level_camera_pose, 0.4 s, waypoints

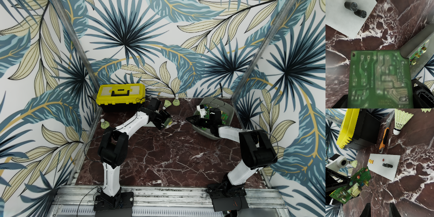R 179 750 517, -79 37 48, 53 81 25, 23. L 40 754 498, 62 75 24, 56 -63 54, 72. Camera 887, 1 78 63, 100 -1 0
R545688379421537548553581525023 L510688374562575524556437554072

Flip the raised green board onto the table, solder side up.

R572695386465583543586546480024 L511700359515579560594470516032
